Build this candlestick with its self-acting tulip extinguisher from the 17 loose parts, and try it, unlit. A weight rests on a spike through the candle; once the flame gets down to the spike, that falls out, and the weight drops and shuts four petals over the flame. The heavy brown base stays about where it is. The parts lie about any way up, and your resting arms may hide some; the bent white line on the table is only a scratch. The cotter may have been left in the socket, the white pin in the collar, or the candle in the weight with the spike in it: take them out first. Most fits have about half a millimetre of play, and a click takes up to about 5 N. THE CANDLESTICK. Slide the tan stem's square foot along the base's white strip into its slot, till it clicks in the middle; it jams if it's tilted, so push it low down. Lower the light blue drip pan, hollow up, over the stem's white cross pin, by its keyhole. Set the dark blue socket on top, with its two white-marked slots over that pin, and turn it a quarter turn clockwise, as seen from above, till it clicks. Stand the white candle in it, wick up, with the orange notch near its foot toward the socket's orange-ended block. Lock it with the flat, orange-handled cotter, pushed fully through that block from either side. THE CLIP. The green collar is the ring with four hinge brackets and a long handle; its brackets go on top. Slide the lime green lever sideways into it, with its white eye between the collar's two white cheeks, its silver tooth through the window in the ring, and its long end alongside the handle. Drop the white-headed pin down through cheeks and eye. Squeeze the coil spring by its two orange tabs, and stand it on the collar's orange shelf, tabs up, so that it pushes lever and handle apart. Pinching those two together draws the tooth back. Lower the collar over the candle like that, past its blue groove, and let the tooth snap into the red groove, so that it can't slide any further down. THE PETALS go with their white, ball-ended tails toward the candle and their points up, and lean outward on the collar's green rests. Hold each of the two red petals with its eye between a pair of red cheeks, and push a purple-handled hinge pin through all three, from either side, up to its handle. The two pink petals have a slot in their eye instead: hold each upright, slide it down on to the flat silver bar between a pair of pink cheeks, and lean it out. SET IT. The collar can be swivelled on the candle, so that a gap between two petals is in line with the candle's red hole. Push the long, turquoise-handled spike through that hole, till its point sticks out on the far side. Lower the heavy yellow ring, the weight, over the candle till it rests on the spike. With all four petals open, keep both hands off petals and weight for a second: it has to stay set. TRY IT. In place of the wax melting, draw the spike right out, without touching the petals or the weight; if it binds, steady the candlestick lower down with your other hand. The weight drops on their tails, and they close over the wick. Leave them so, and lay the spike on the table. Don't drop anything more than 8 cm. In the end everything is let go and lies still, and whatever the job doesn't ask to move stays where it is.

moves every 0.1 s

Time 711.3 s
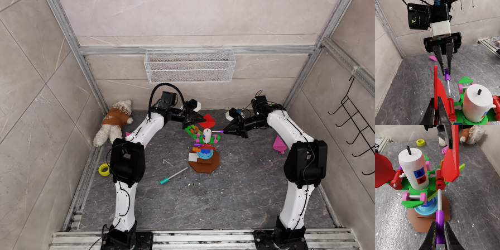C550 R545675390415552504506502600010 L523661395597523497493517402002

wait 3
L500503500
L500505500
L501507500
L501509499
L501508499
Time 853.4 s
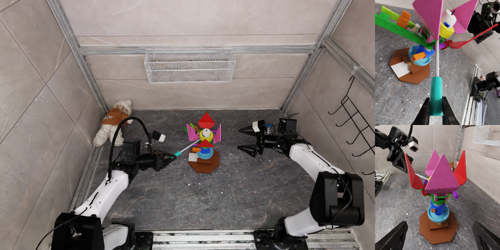C550 R557666373404517523523500597086 L489676356587535534549441436015

L493498488502503499490
L493498487502503499490
L493498487501503499490
L494498487501503499490
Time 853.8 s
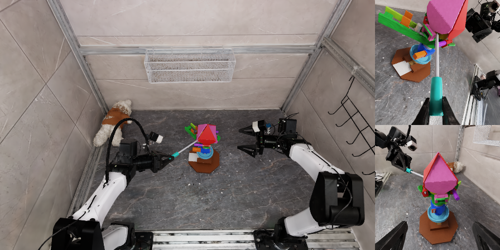C550 R557666373404517523523500597086 L486676355587535535550442435015

L496499488500503499490
L499499489500503499490
L500499491500503499490
L500498491501503499490
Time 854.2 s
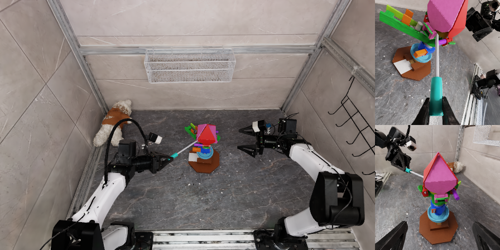C550 R557666373404517523523500597086 L486676354587536535550443435015

L500498492501503498490
L500498492500503498490
L500499493500503499490
L500499496
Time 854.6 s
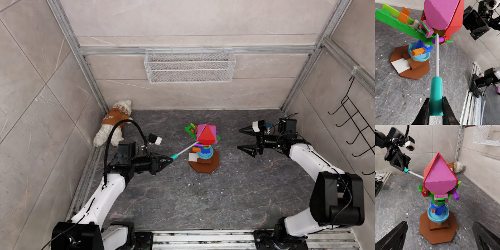C550 R557666373404517523523500597086 L486676352588535533548442434015

L500498498
L500498499
hold
L500498501
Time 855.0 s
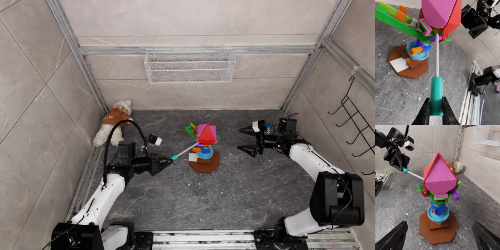C550 R557666373404517523523500597086 L486676352588535532547442434015

L500498502
L500499502
L500498502
L500498502
L500499502
L500499502
L500499502
L500499502
L500498502
L500499502
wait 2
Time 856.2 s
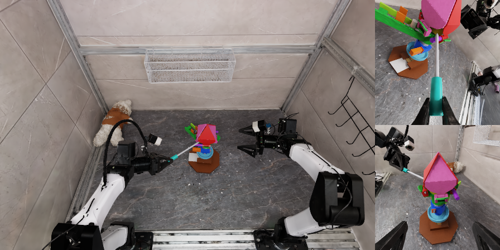C550 R557666373404517523523500597086 L486675352588535532547442433015

hold
L487501494501499501490
L473503487501498502490
L476503486
L487511495504498505490
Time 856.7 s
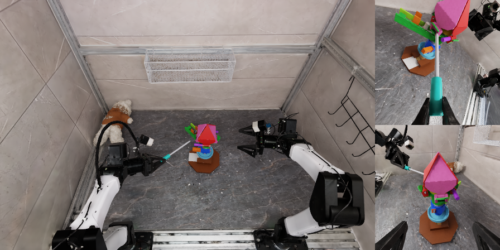C550 R557666373404517523523500597086 L478676352585536539553444436015

L497520508507496509490
L498529521509493513490
L496537530510489516490
L495530526508489513490
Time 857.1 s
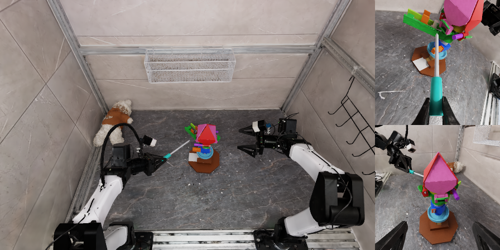C550 R557666373404517523523500597086 L478682357579541545561456433015

L494531527509488513490
L493531530510487512490
L494532528508488511490
L493535528508488511490
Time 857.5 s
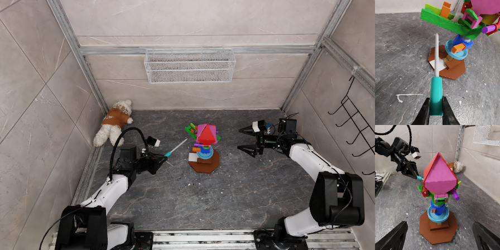C550 R557666373404517523523500597086 L477691365570546555570469436015

L493534529509488511490
L493536529510488511490
L493538528510487512490
L493535528512487512490
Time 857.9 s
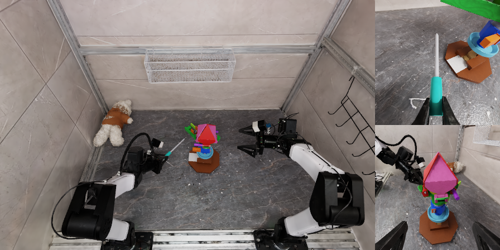C550 R557666373404517523523500597086 L476702372561550562578479441015

L493529527513488511490
L492520521511490509490
L492515516510492507490
L493512512509494506490
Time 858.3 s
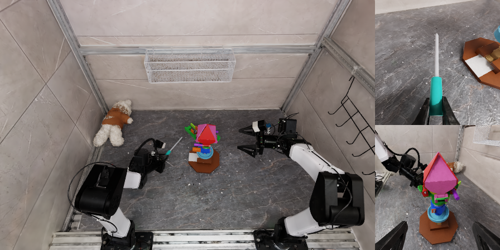C550 R557666373404517523523500597086 L475711379551549570584490446015

L495516507507495505490
L496517503504496504490
L497514501504497504490
L497511501503497504490
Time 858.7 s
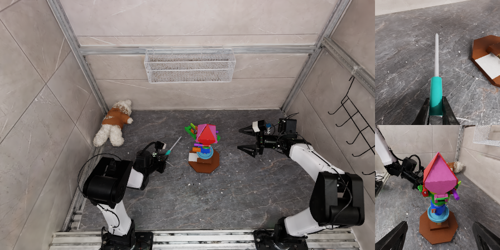C550 R557666373404517523523500597086 L474716382547548574586495448015

L498511500503497503490
L498513499502497503490
L497514499501497503490
L497511498501498503490
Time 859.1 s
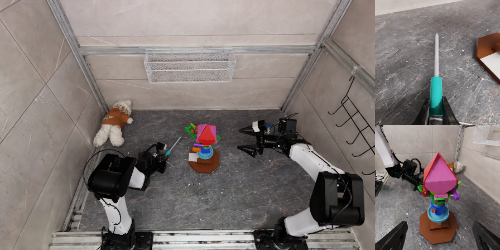C550 R557666373404517523523500597086 L474718383546547576586497449015

L497507497501498503490
L498505497
L498505496
L498506495
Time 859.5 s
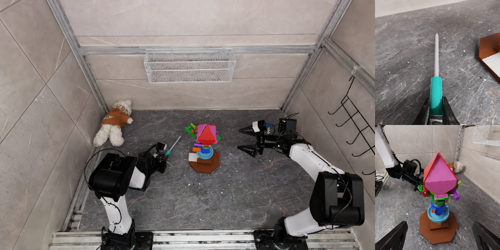C550 R557666373404517523523500597086 L474718384545546577587499450015

L498507495
L498507494
L499506495
L499503498
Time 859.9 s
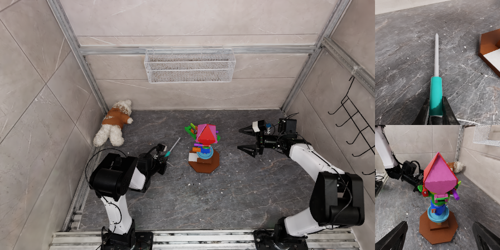C550 R557666373404517523523500597086 L474720382543547577587500451015

hold
hold
hold
L500503500
L499506500499500499490
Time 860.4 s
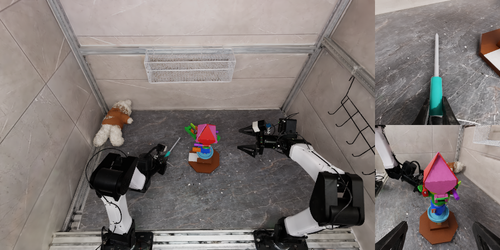C550 R557666373404517523523500597086 L474720382543548577587500451015

L499506500
L499506500
L500505500
L500505500
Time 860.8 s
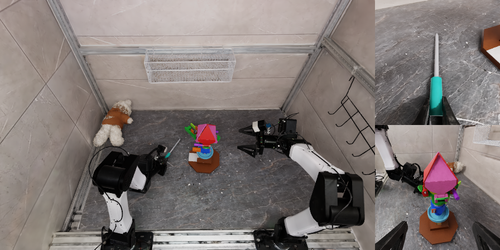C550 R557666373404517523523500597086 L474723382543548576587500451015

L500502500
hold
hold
hold
L499501499499500498518
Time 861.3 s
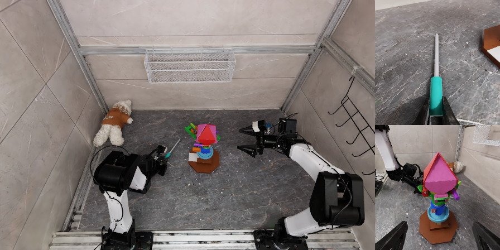C550 R557666373404517523523500597086 L474723382543548577587500451015

L499501499499500498518
L500501499499500498515
hold
hold
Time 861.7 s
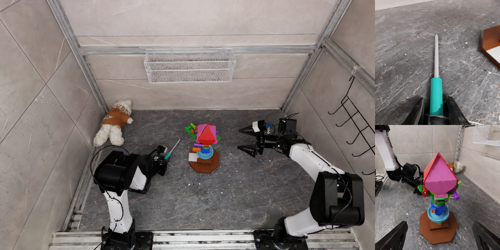C550 R557666373404517523523500597086 L474723382544547577587500451031

hold
hold
hold
hold
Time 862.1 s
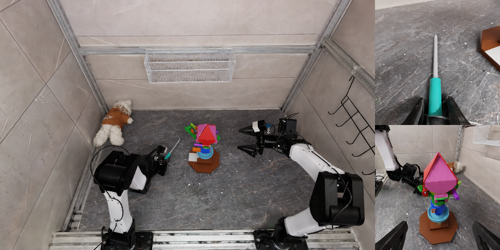C550 R557666373404517523523500597086 L474723382544547576587499450031

L497495495
L494490490
L490477484499500501505
L488464482500500501505
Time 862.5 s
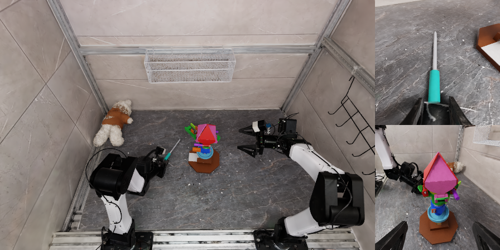C550 R557666373404517523523500597086 L472720378544548576587497451034

L489450485501501501514
L491449485500501501512
L493464484497501502509
L494477485494501503500
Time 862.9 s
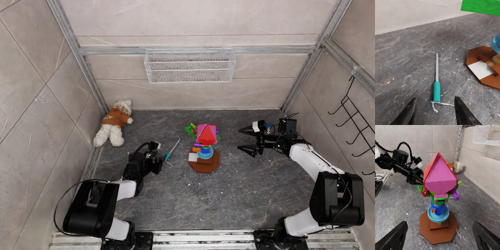C550 R557666373404517523523500597086 L470702375545543579587498451048

L496492490494501503500
L497497495495501503500
L498497499498501503500
L499493502
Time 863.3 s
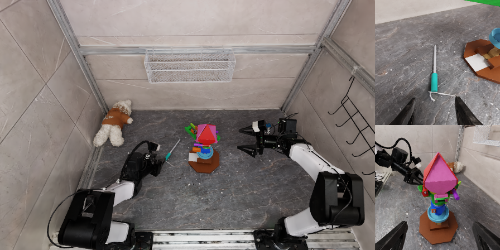C550 R557666373404517523523500597086 L469703372544549575587496451049

L499489504503501502500
L499487506504501502500
L499487505504501501500
L500491503
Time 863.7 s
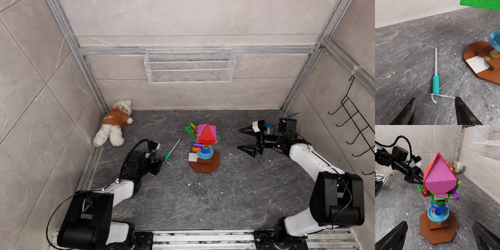C550 R557666373404517523523500597086 L469701373544548576587498451049

L500496501
hold
hold
hold
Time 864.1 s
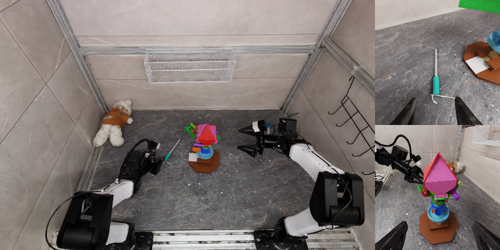C550 R557666373404517523523500597086 L469701373545548576587498450049

hold
hold
hold
hold
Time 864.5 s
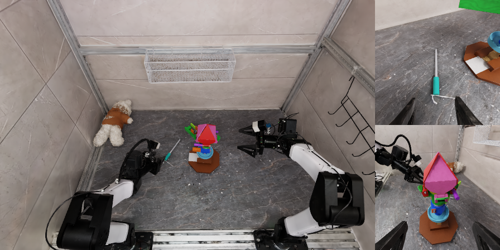C550 R557666373404517523523500597086 L469701373545548576587498450049

hold
hold
hold
hold
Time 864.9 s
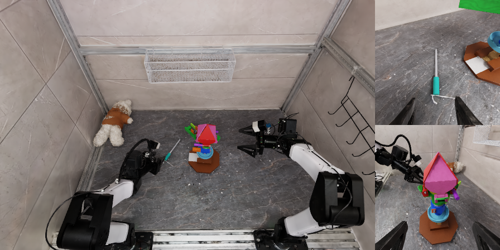C550 R557666373404517523523500597086 L469701373545548576587498450049

hold
hold
hold
hold
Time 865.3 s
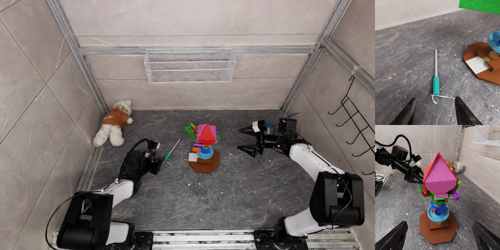C550 R557666373404517523523500597086 L469701373545548576587498450049

done
